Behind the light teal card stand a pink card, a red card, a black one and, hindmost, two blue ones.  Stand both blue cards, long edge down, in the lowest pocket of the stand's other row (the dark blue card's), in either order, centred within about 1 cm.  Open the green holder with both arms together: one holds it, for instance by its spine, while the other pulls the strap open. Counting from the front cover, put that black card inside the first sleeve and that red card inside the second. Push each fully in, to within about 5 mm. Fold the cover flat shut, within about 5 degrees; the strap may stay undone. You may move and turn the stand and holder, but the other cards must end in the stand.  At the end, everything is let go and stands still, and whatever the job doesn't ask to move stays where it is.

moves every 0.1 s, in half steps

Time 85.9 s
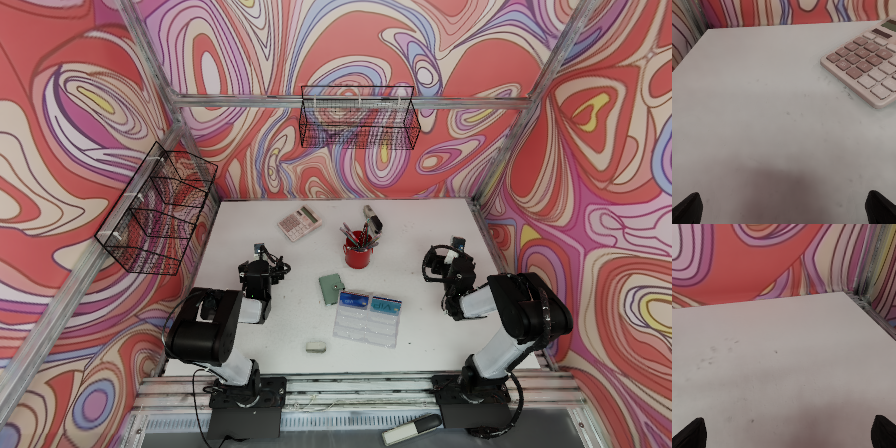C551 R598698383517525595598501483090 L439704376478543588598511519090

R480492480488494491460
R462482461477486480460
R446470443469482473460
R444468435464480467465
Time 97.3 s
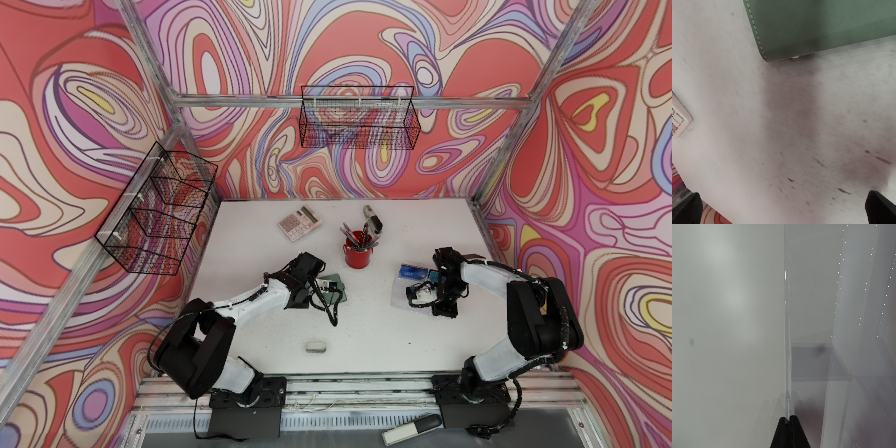C551 R584719333492599487523515596002 L473706356489583554497554416090

R494500492 L502494499
R494500492 L502494499
R494500492 L502494499
R495498494502498499507 L510496490495512506500
R495496494 L517496479487524513500
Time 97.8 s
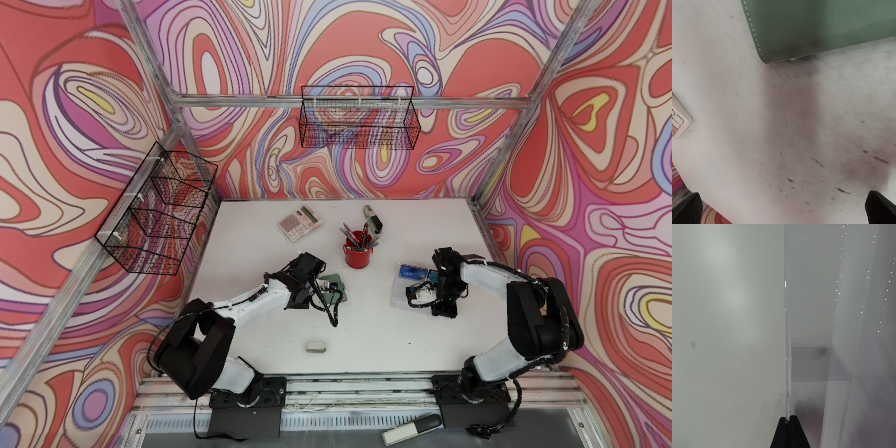C551 R583719333492599487523515596002 L474706355490584554495554416090

R497496492502496496500 L522496473482534519500
R498494494502496496500 L524498469479538522500
R506494498502496496500 L524504466477542526500
R514494502 L522510463474544528500
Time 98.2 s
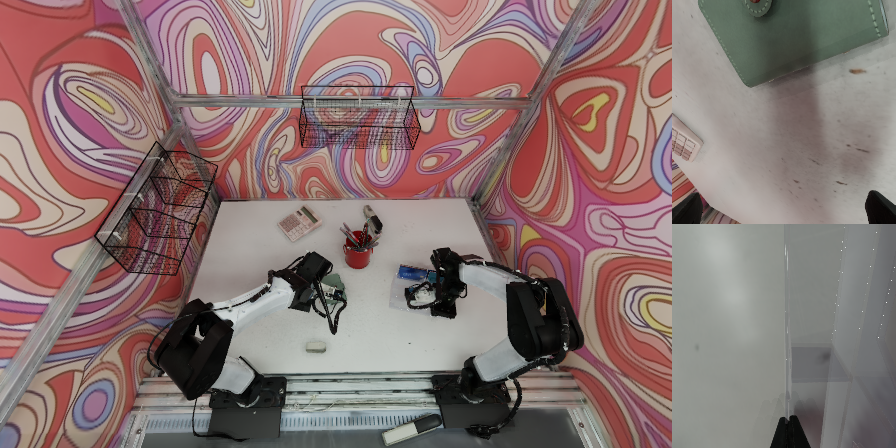C551 R583719333493599487522514597002 L478704352492586550476547415090

R522494506 L523516464472544526500
R527492509 L524518466471544528500
R537492515502498496500 L527518469471546525500
R543492520502496493500 L529518472471548525500
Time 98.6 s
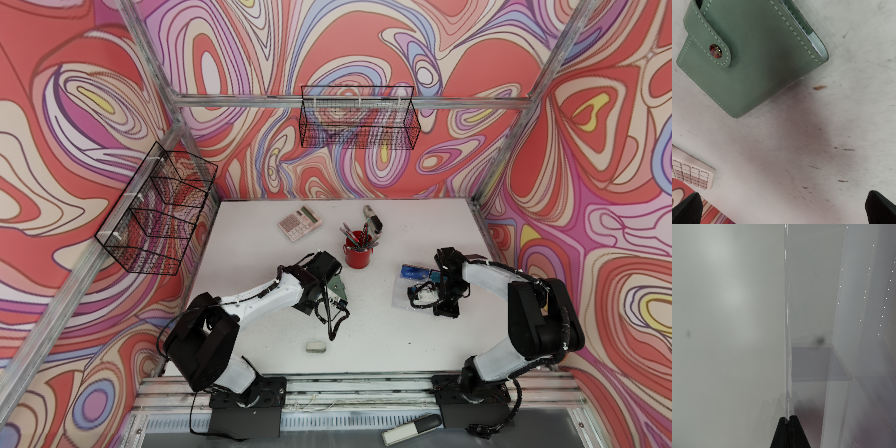C551 R586719333493599487522515597002 L483704349492590543454536418090

R547492524502496493500 L529518475470548523500
R552492528504494492500 L530518477470548523500
R553492529504494492500 L530518479470548523500
R555492531505494491500 L530518479470550523500
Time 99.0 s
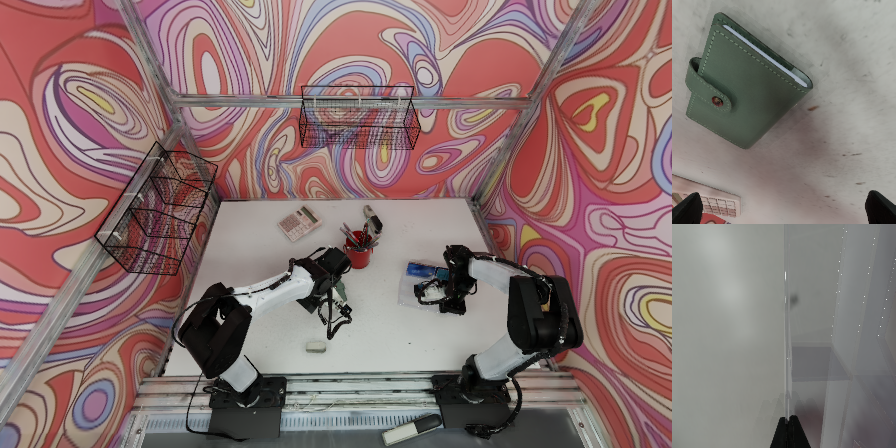C551 R590719335493599486522515596002 L489704348493593537437525426090

R555492531505494491500 L529518482469550522500
R555492531505494491500 L529518485470552521500
R556492533505494491500 L527518489469552519500
R556492533504494489500 L525520490469552519500
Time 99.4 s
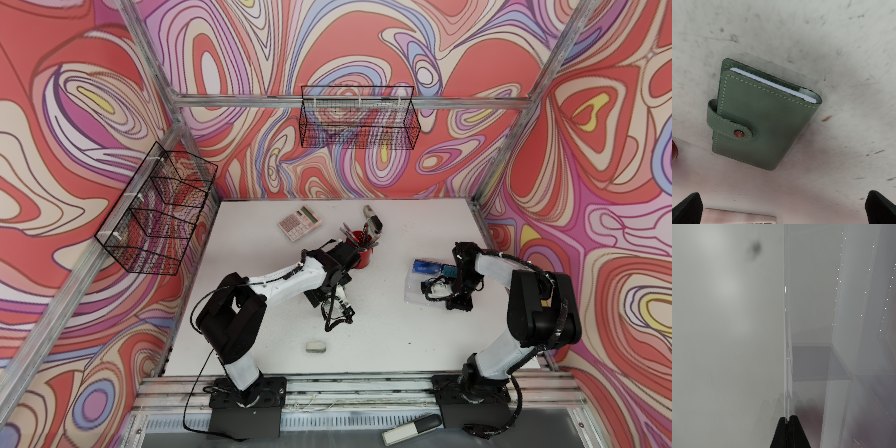C551 R597719339493599487521514597002 L496704350494596529419512442090

R557492534504494489500 L525520490469554519500
R557492534504494489500 L525520490466554519500
R545492526505494491500 L513520485472540516500
R533492517504496492500 L501520479477526513500
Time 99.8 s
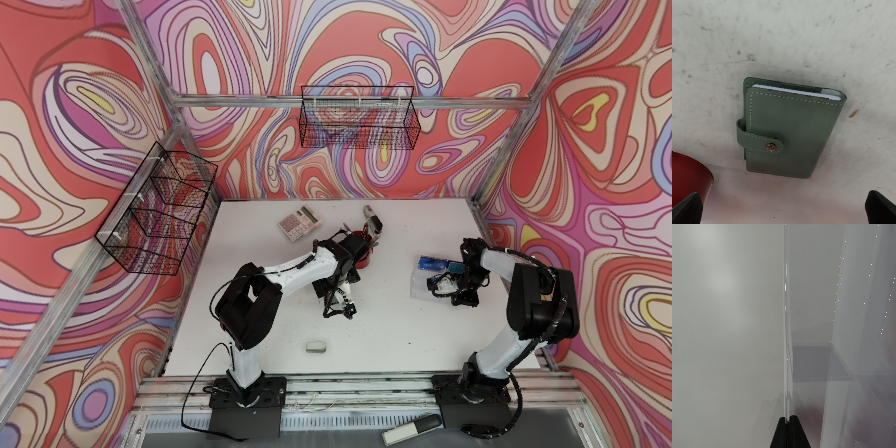C551 R602719342494599487520514597002 L502704352495597523409505459090

R523492513504496492500 L489520473482516509500
R520494512504496492500 L489520473483510508500
R520494512504498492500 L490518477486508508500
R520494512504498492500 L490518477486506508500
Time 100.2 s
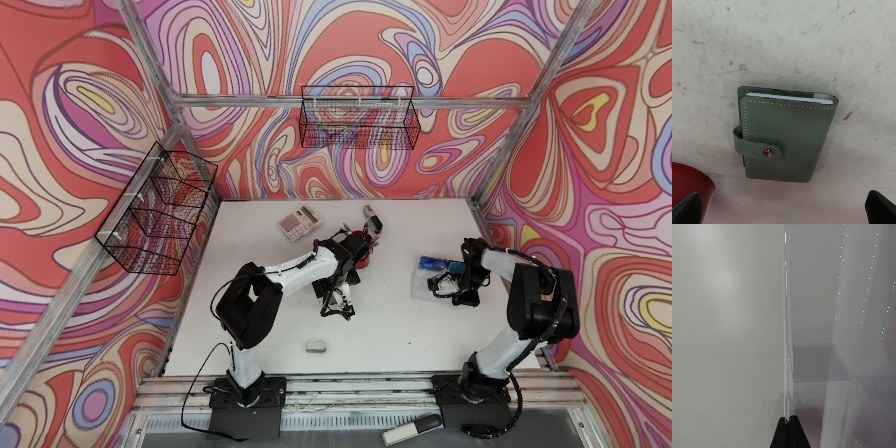C551 R603719342494599487519513597002 L501705351494598521407503462090

R517496512504498492514 L491518482488506507500
R512496509502500493514 L495514486491504505500
R505498504500500497509 L497506492
hold
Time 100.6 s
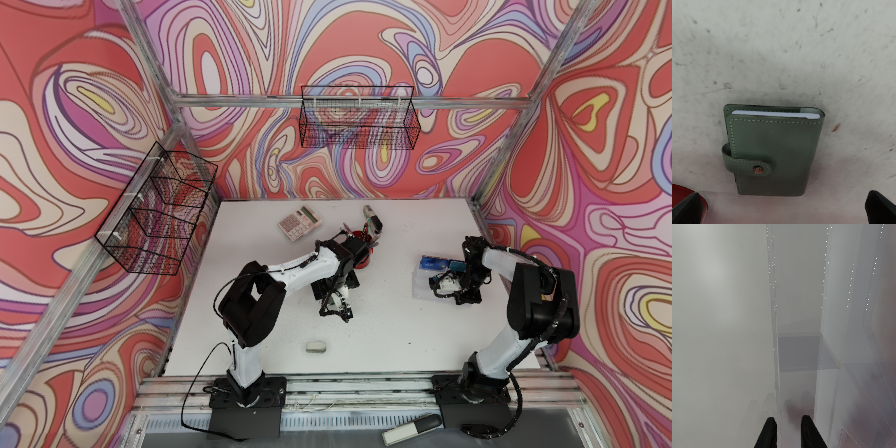C551 R605718344499599489518511598015 L500707349492598516406498465090

R498500497
R496500495
R496482498
R497462500
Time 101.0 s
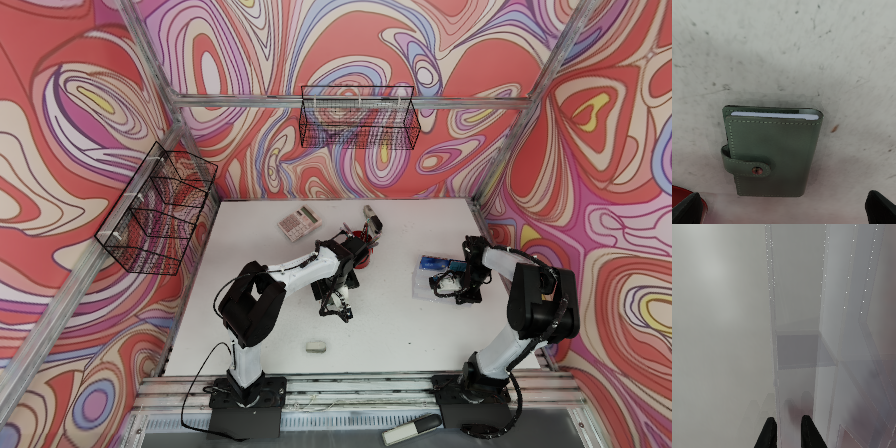C551 R606718344499599489518511598015 L500707349492599515406498465090

R498444504501500502500
R498432504504500502500
R501420507512500499500
R503414513517500499500
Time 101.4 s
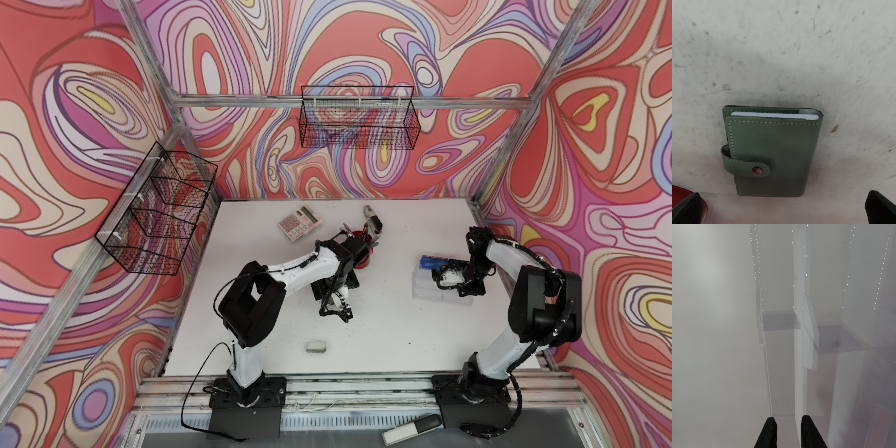C551 R606709348499600493519507598015 L500707349492599515406498465090

R503420513519500498500
R502446503512500499500
R500456500510500500500
R500460500507500499500
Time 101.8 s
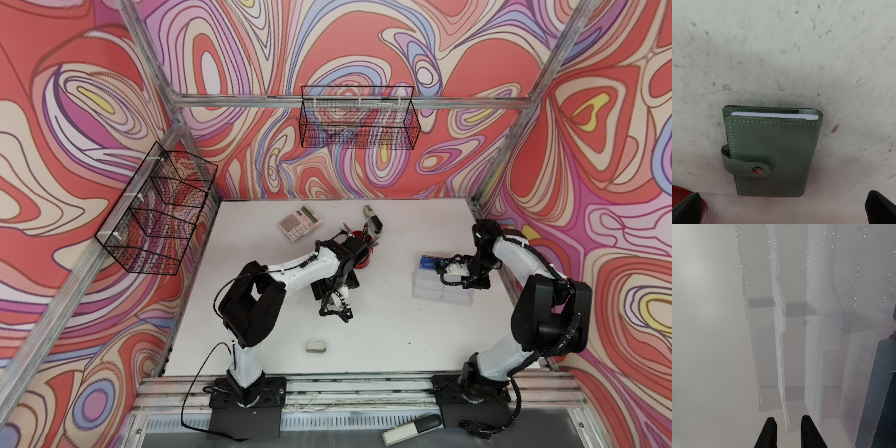C551 R607702350500600500519500598015 L500707349492599515406498465090

R501456504512500499500
R501456507512500499500
R500462503512500499500
R501466502510500500500
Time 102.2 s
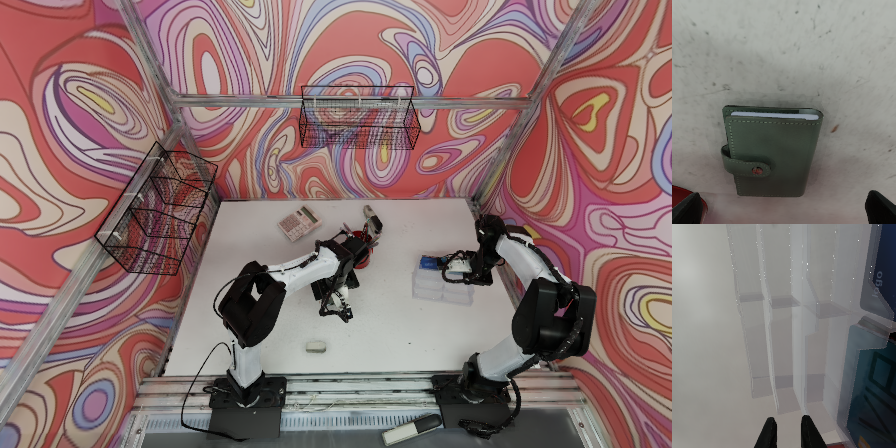C551 R607698352501600503519497598015 L500707349492599515406498465090

R501466502510500500500
R501466504512500499500
R499466506512500499500
R500470503510498500500
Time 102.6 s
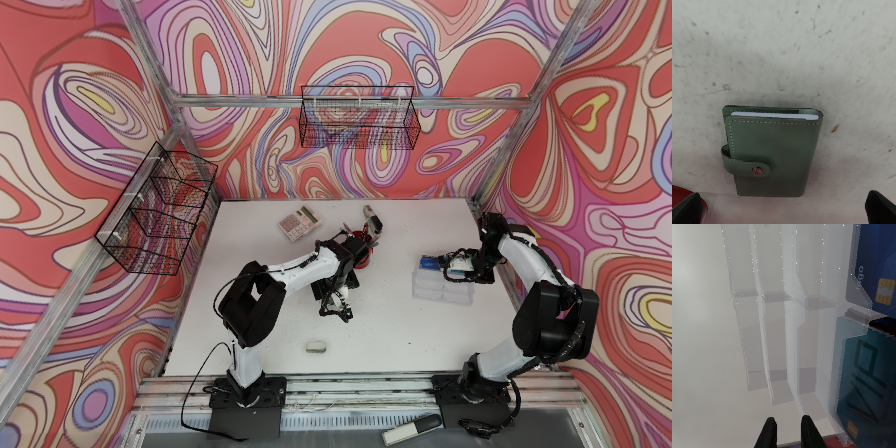C551 R608695352501600506519494598015 L500707349492599515406498465090

R498476501507500499500
R497480500507500499500
R496482498506500501500
R496482498506500501500
R496482498506500501500
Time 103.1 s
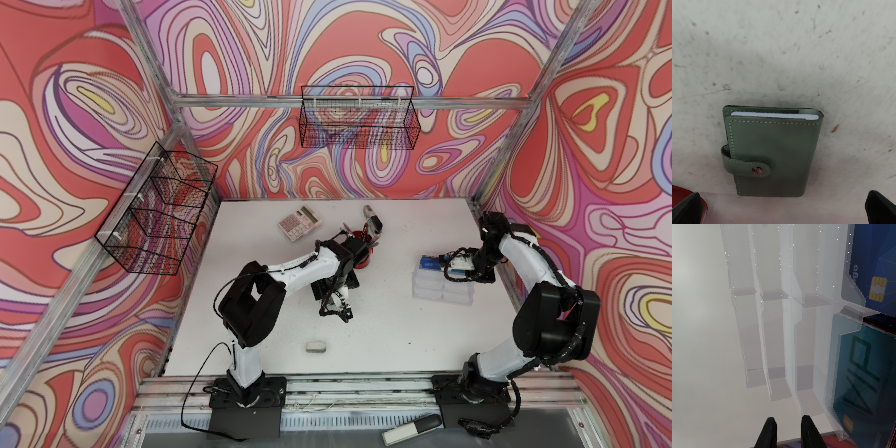C551 R608694353502600507519493598015 L500707349492599515406498465090

R497484500
R497490500
R497496500
hold
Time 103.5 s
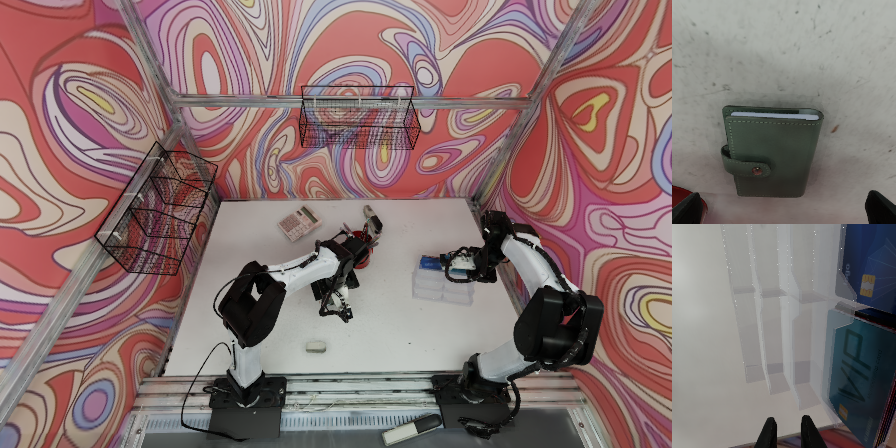C551 R608692352502600509519491598015 L500707349492599515406498465090

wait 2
R494514518504498499495 L502508503
R491528535509498498495 L504518505
R492538545512498499495 L506526505
R492548549509498498495 L506534505
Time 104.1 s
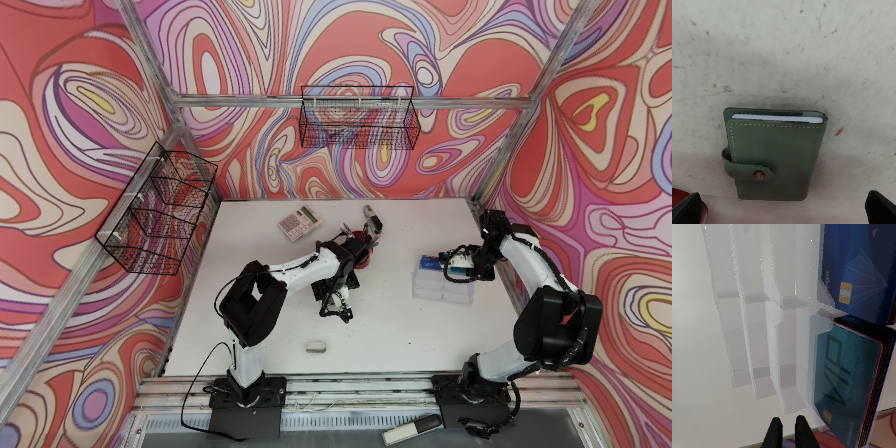C551 R608693356502599514518486597007 L501708349492598516406498465090

R495546542503500500495 L508536507
R498540537500500500495 L509536508
R499528531 L508538507
R499520531 L505542504
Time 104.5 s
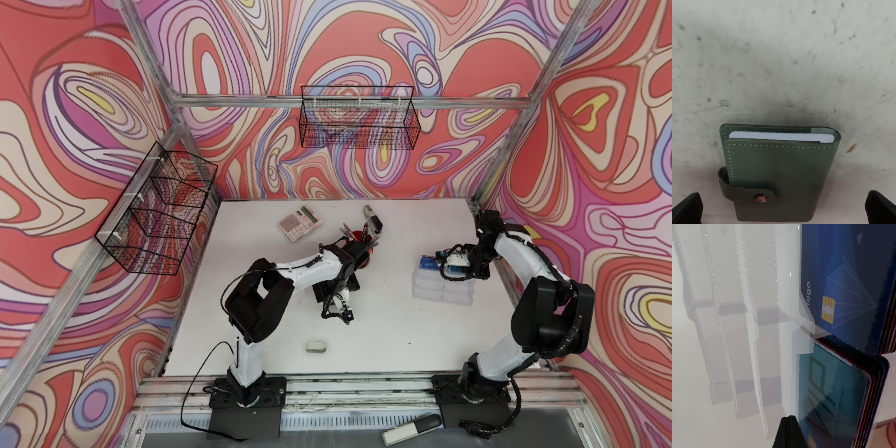C551 R608697360502599514517486598000 L501714350492599515406498465090

R498514527 L504546502
R498512520 L505546504
R495514514500502500507 L506534505
R497514512 L506520505
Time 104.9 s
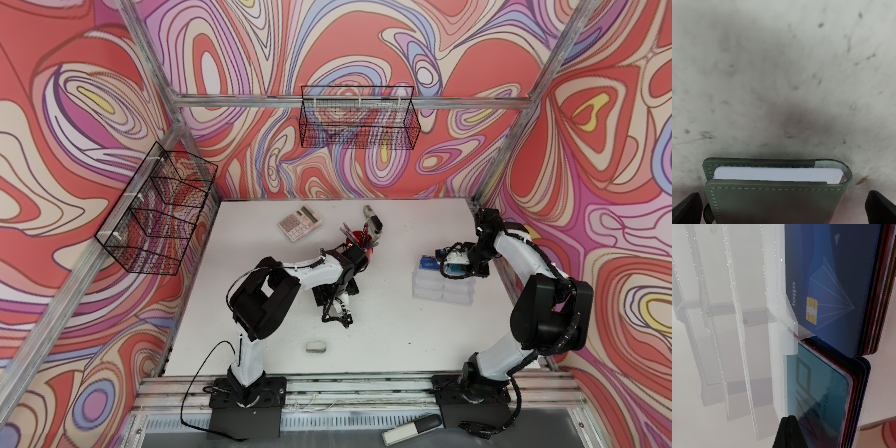C551 R608697361503599515517485597000 L501719349491599515406497465090

R497514512 L506508505502500499495
R497514512 L504504502502500499495
R496512511 L501504502500500500494
R498506507 L500506500500500500494
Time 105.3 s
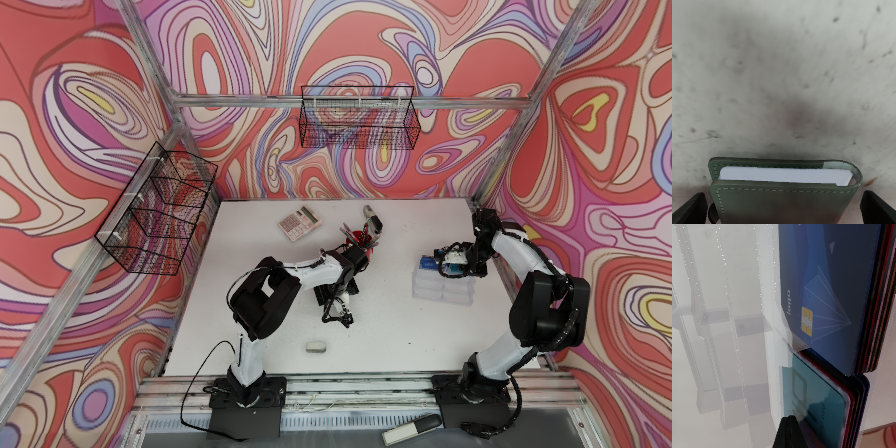C551 R607698362502599514518486597000 L502720350493598516406499465083

R501502504 L500504500498500501494
L499504498498500501494
L499502498500500500494
L500498500500500500494
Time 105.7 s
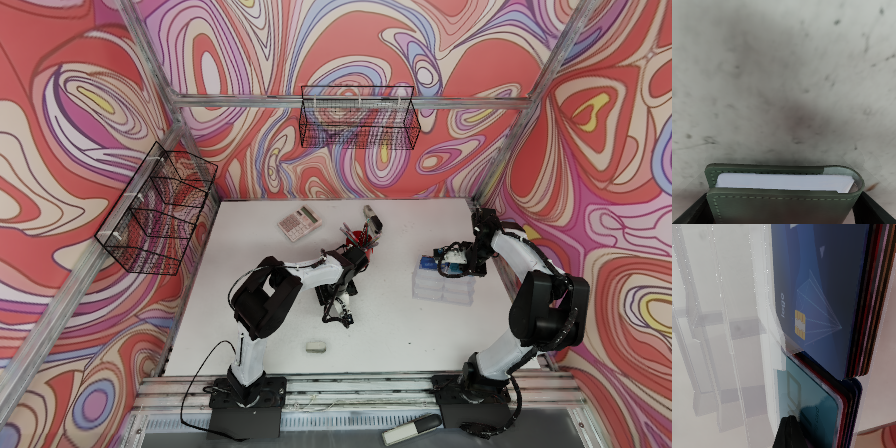C551 R607698363503599515518485597000 L501721350492598515406498465075

L500498500500500500494
L500498500500500500494
L500498500500500500494
L500498500500500500495
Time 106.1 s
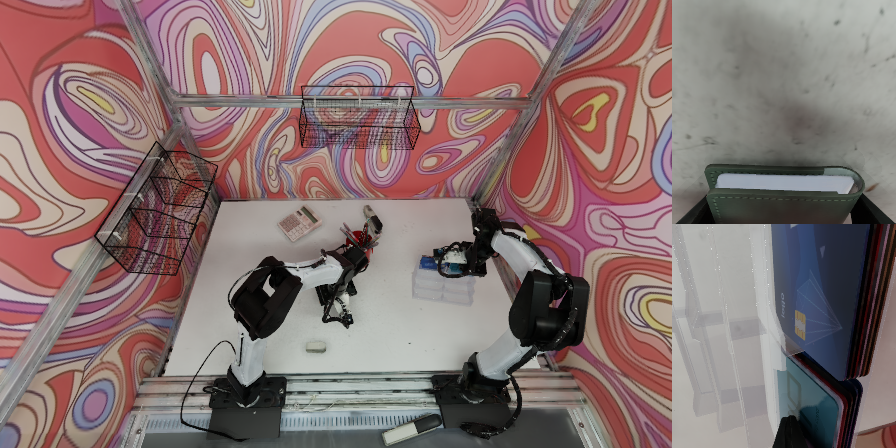C551 R607699363502599515518485597000 L501721350492598515406498465072

L500498500500500500495
R501490494497500500500 L500498500500500500507
R500478490493500501500
R500464490491500502500
R500458487488500501500
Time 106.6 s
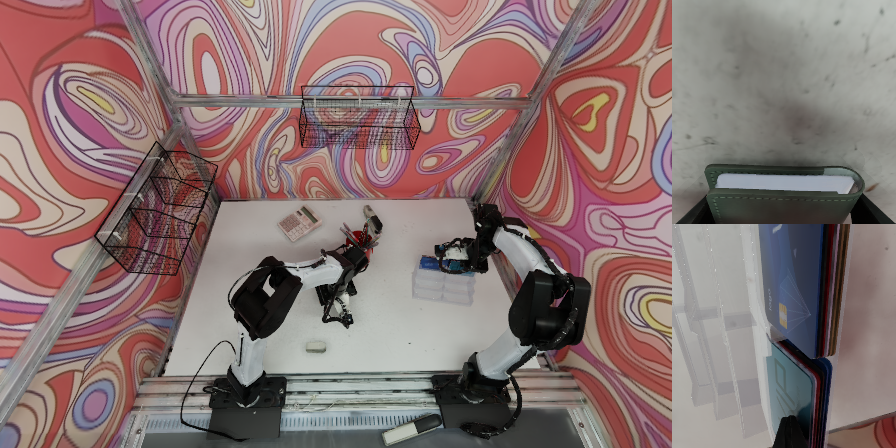C551 R608694364503599515518485597000 L501721350492598515406498465072

R499466486486500501500 L500488500
R497474487484500502500 L500480500
R500492490486500501500 L510480497499484498500
R501502494488500501500 L521482494499468496500
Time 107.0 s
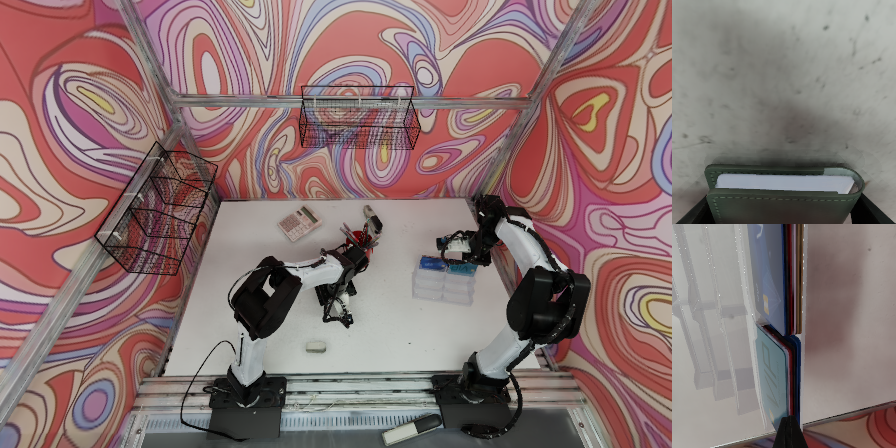C551 R608689366502599513518487598000 L501719349491599514407497462072

R501508492491500502500 L532484493501456494500
R500506490493500501500 L534494489498448494500
R500502490 L530502487496444495500
R500500490 L527502486496440495500
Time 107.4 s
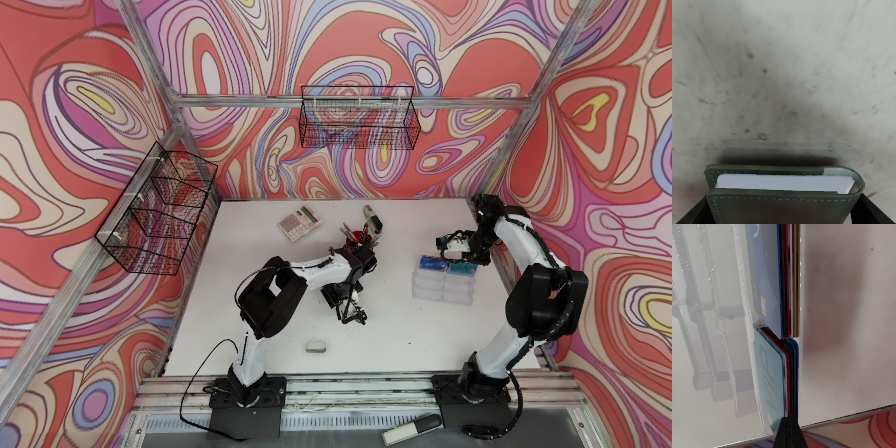C551 R608690367502599511518488598000 L506718348490599513418499443072

R500500490 L529500485495440494500
R500502490 L533498484497440492500
R500502490 L533500484497440492500
R499502493 L533500484495440494500
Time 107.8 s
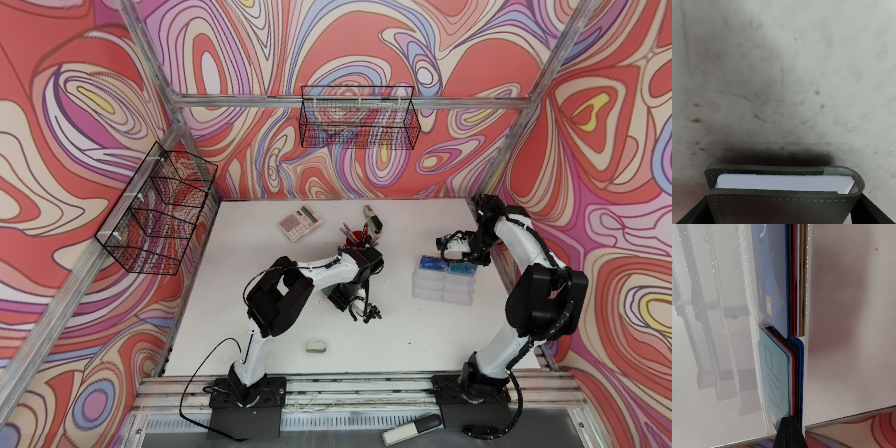C551 R608690366502599510518490598000 L511718347489599510437500423072

R501500494 L533500484495440494500
R500500497 L533500484495440494500
L532500483495440494500
L532500483494440492500
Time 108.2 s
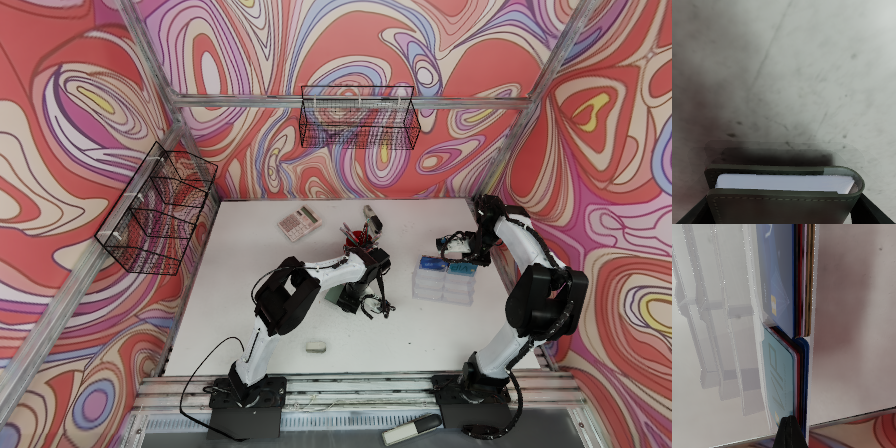C551 R608690365502600509518491598000 L515718345489599506457501410072

L532500483494438492500
L533500484495438494500
L535500483495440494500
L538502483495440494500
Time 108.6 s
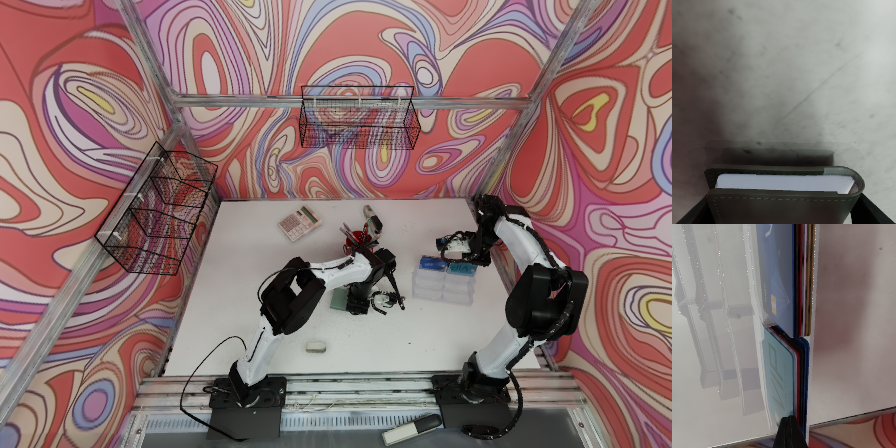C551 R608690365502600509518491598000 L520718343491600502487501401072

L535502483495440494500
L536500485496440495500
L533500484496440498500
L536500485494440499500
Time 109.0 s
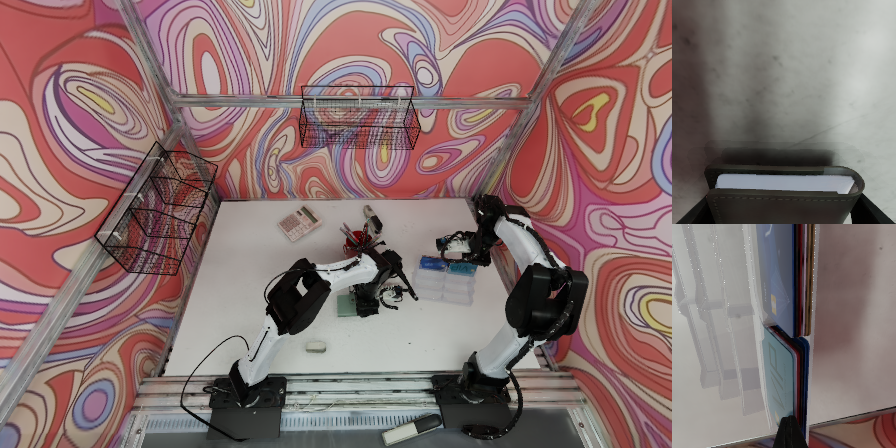C551 R608690365502600509518491598000 L524718342492600499514500401072

L533500484494440502500
L532500483492440503500
L531500481494440505500
L530500479494440505500
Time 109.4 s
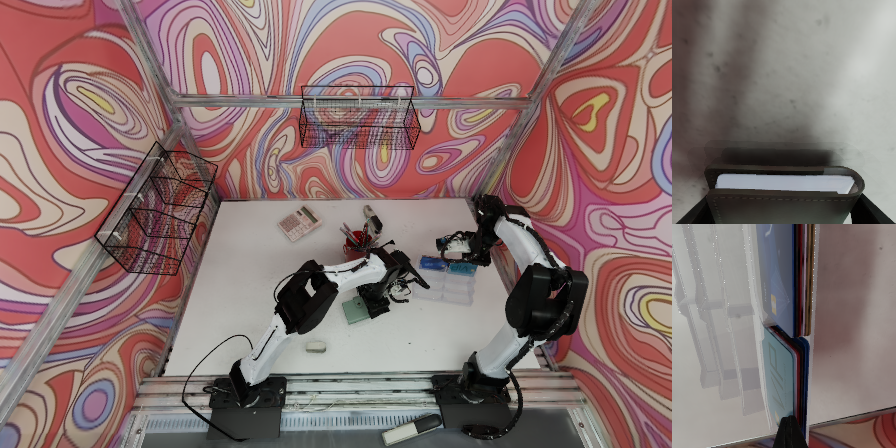C551 R608690365502600509518491598000 L530718340492600495540499409072

L528500481494440505500
L528500481494438505500
L526500482494438505500
L528502481492440506500
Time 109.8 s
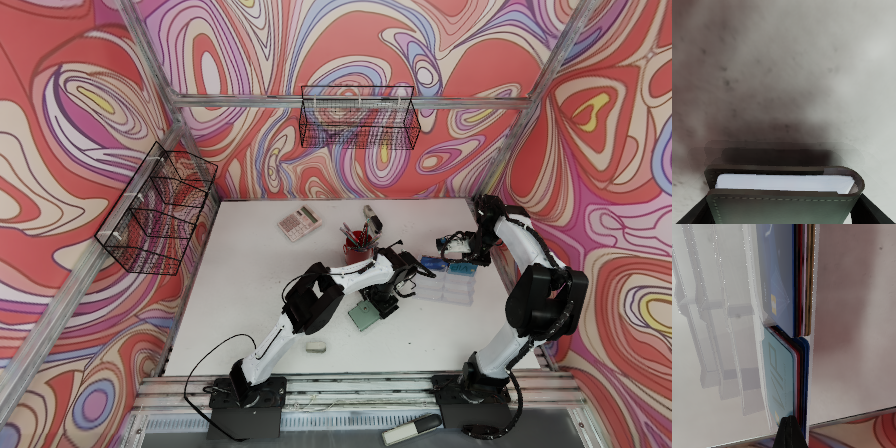C551 R608690365502600509518491598000 L534718338492599492564499423072

L527502479492440506500
L527502479492440506500
L526500478492440506500
L527500479492440506500
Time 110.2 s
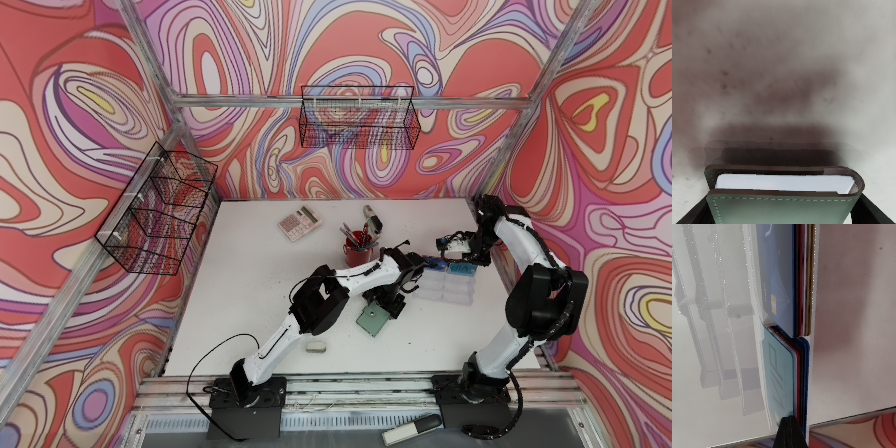C551 R608690365502600509518491598000 L539718337493599488583499444072

L527500479492440506500
L524502479492444506500
L518502481492456506500
L515502483492462506500
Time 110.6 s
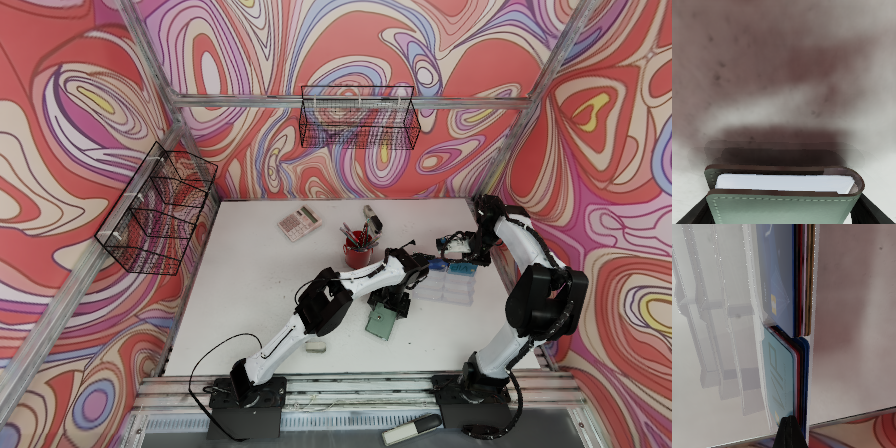C551 R608690365502600509518491598000 L543718335494599485594500465072

L515502483494464505500
L515502483494464505500
L511502484494470505500
L509506488495480504500
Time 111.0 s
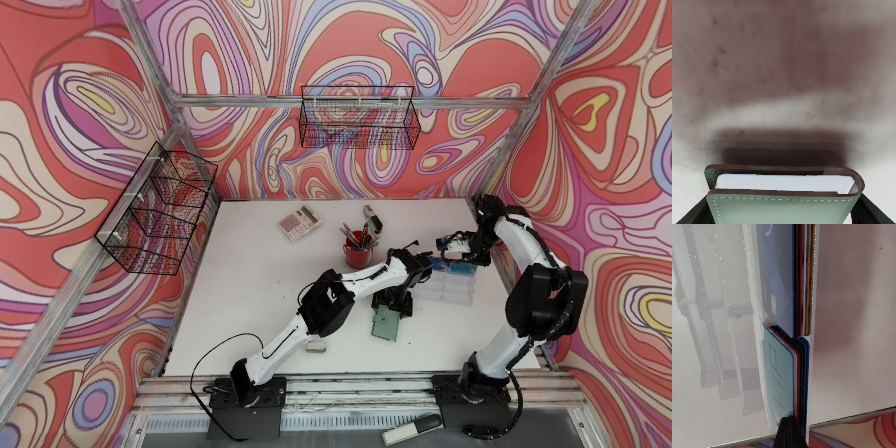C551 R608690365502600509518491598000 L545718334495599483598501479072

L503512490495488504500
L501512492497492502500
L501510492496496501500
L501508492
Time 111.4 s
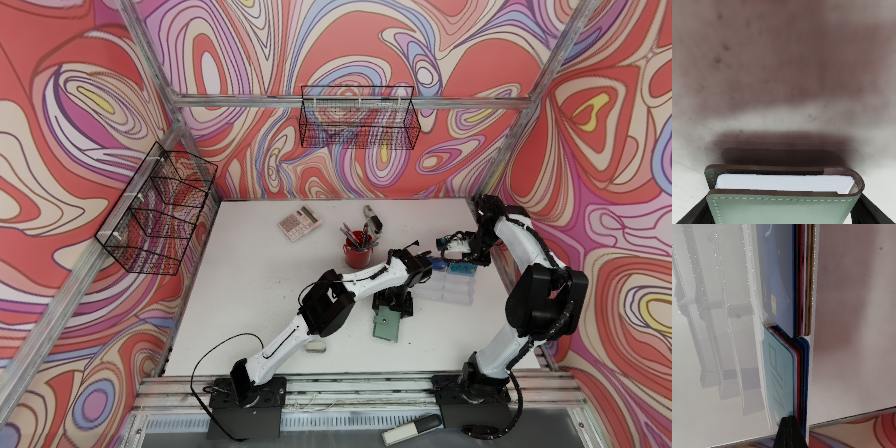C551 R608690365502600509518491598000 L545719333495598483598502483072

L499508493
L499508493
L499510493
L499508496
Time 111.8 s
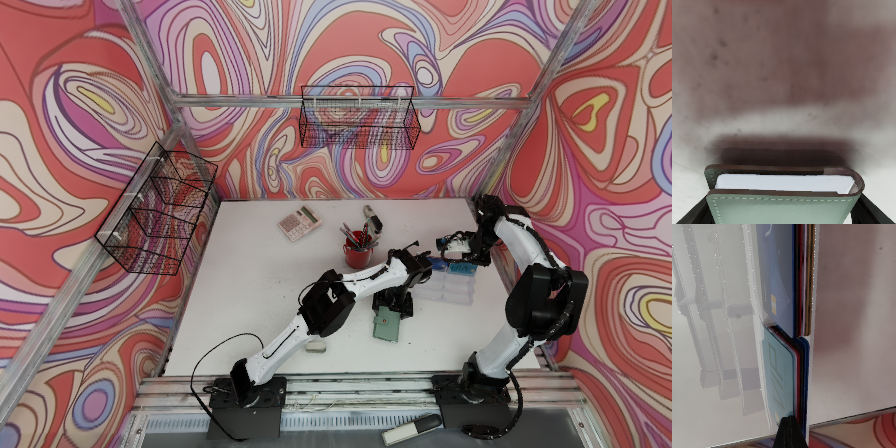C551 R608690365502600509518491598000 L545719333496598482599501483072

L499506496
L500504497
L500504497
hold
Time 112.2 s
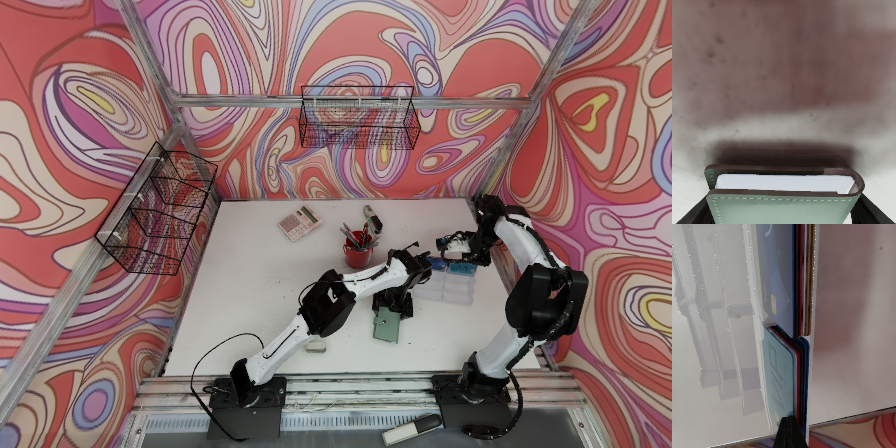C551 R608690365502600509518491598000 L545720333496598481599501483072

hold
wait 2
L498504501
L498510501
L500508500
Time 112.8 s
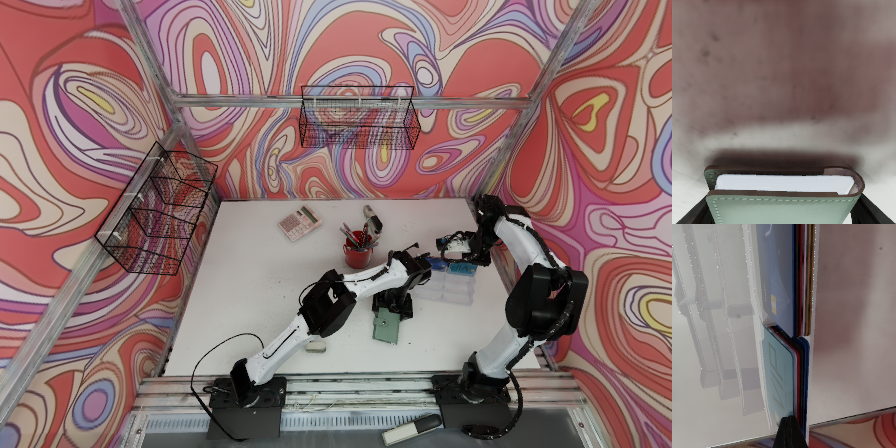C551 R608690365502600509518491598000 L545720332495598481599502483072

L501504502
L501504502
L501504502
L501504502
L500504503
L501504502
L501504502
L500504503
hold
R502506486503498500500 L501502502501500502518
R505512474507498499500 L501504502501500502518
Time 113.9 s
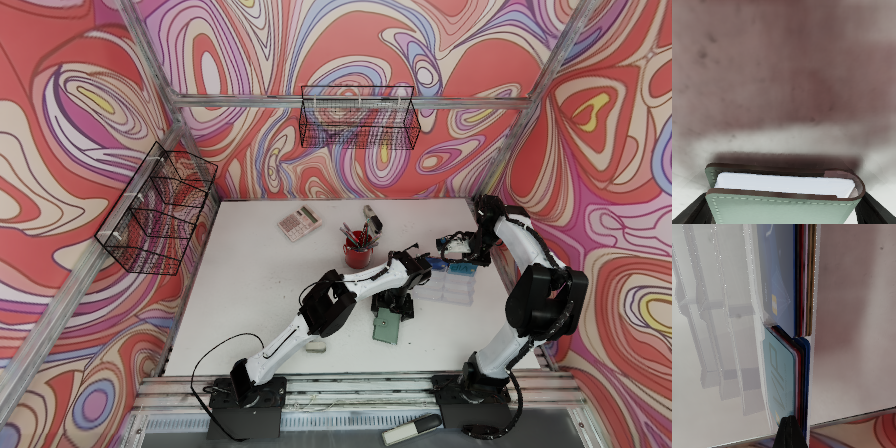C551 R608691365502600509518491598000 L545721332495598481599502483083

R501528466507498499500 L500502503501500502512
R502532470512498499500 L500496503
R504530495514498499500 L498466501502504496495
R505530509513500497500 L497436502502506493495
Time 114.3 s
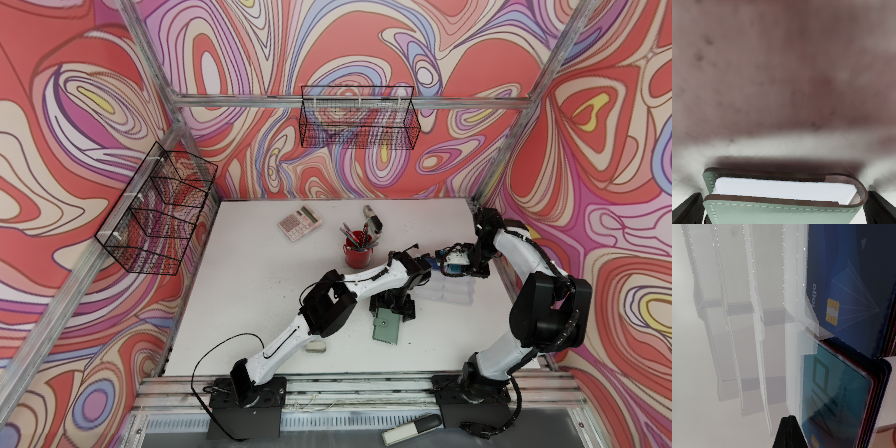C551 R607696359502600509517491598000 L545721332495598481599502483088

R505518516512500499500 L497436502502506493494
R506508518510500500500 L493436501504518482494
R506506518507500499500 L493440501507528469494
R506506518 L490442500509536460494
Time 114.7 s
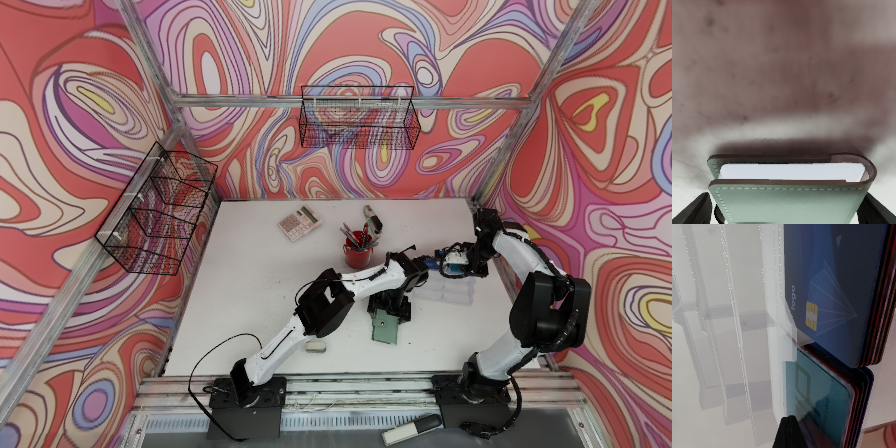C551 R608698362503599514517486598000 L542720330496598480597499476078

R505506519 L503440508515540451494
R505506516 L511444517517542447494
R504502515 L515450519518542445494
R505502509 L518452519520544444494
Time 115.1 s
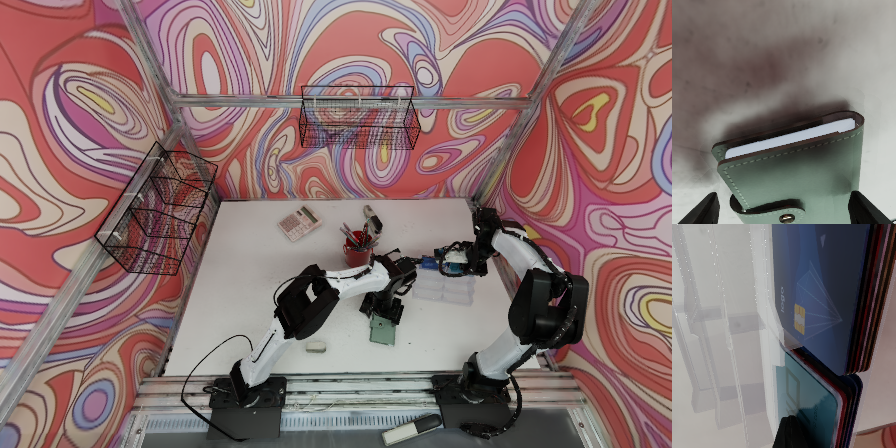C551 R608699363503599513517486598000 L538718328509598482590484459070

R503502508 L518452516520544444494
R503502508 L519450518519546442494
R503502508 L522448518520546441494
R501490502498500501500 L521448517520546441494
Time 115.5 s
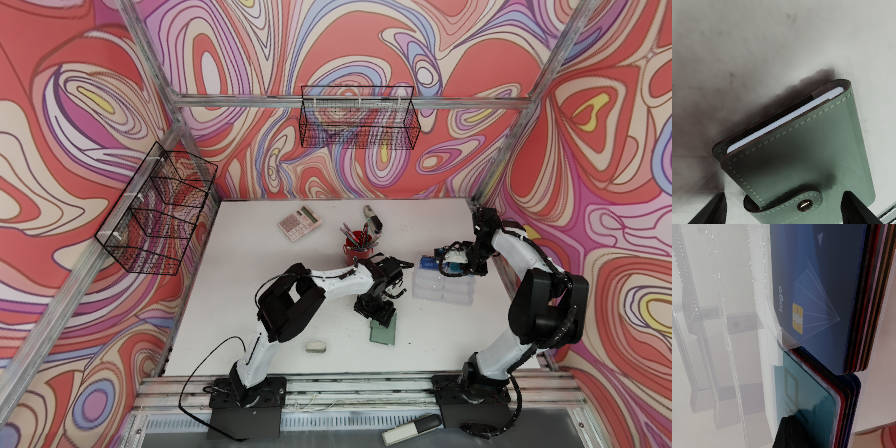C551 R608699363503599514517486598000 L535718328524595481577470443061

R500480497496500501500 L519446515520546441494
R499464496491500502500 L521444514523546442494
R498456491490500503500 L521442514525546440494
R498464491487500503500 L520442512530544441494
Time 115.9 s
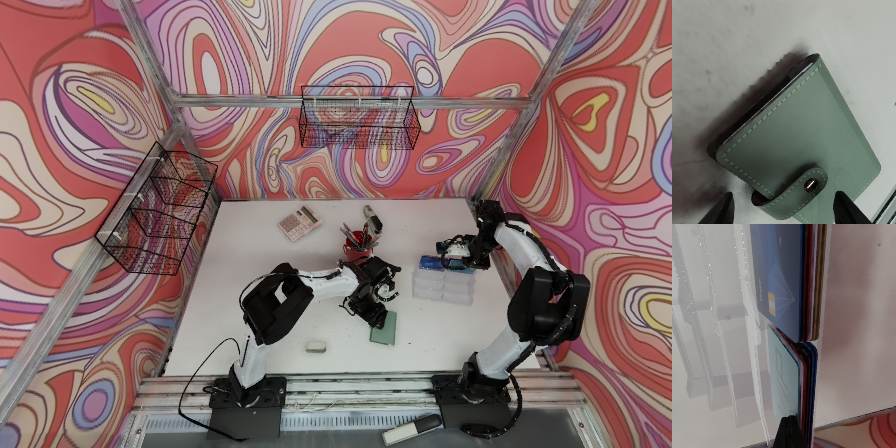C551 R609692366503599514517486597000 L533718327538590480558459429053

R497472490487500503500 L520442512536540442494
R498492491487500503500 L519442515540538441494
R499502496487500503500 L522440518543536438494
R499508493490500503500 L524438522546536439495
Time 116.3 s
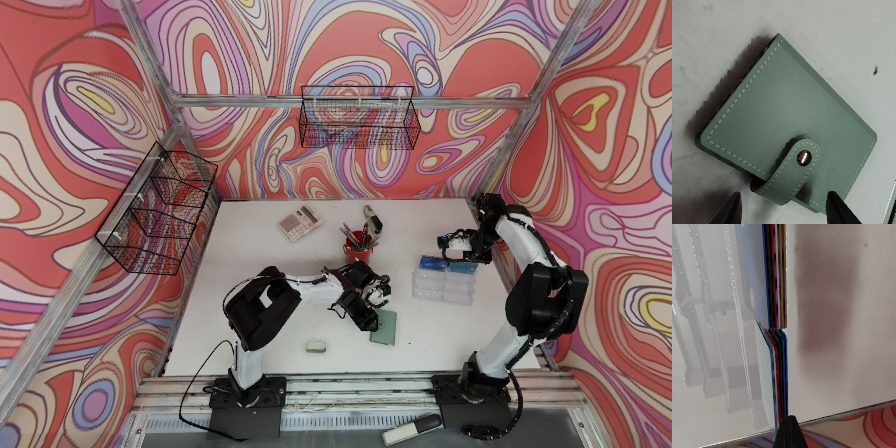C551 R609690368502599512517488598000 L531717326552584482539459418044

R498506491491500502500 L524438522546536439500
R497502487494500502500 L524434522548536438500
R497500487 L523434520548536438500
R496500488 L522432521549536439500
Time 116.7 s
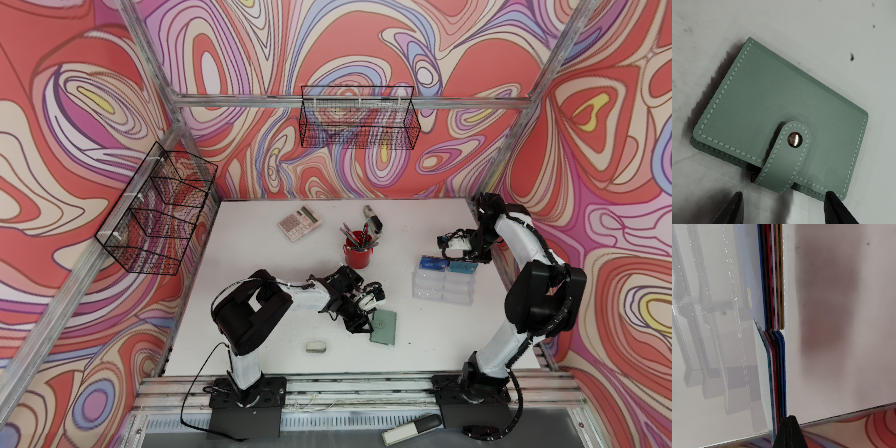C551 R609690368502599511517489598000 L529717325564575485520464409043

R496500488 L523430520551536438500
R497500490 L522430518551536438500
R497500492 L521432517552536437500
R496500495 L519434515552538437500
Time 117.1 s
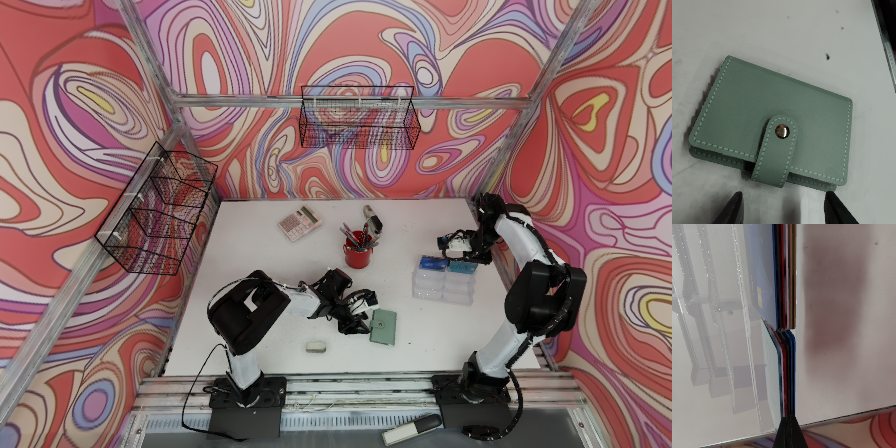C551 R609691367502600509517491598000 L528717325576563485501476403043

L519436515552538437500
L519448515542530450500
L520462512532522463500
L519470511524514472500
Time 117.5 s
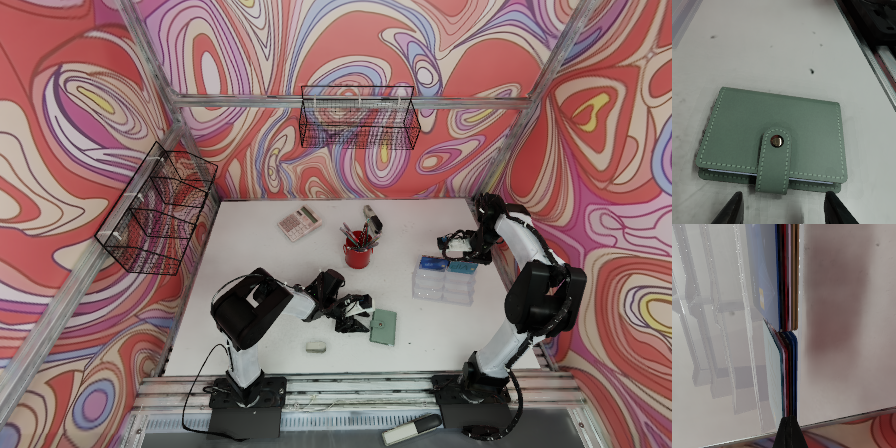C551 R609691367502600509517491598000 L529715326584552484488488401043

L516474511520510477500
L513480510517508479500
L511480511516508482500
L511474511515508483500
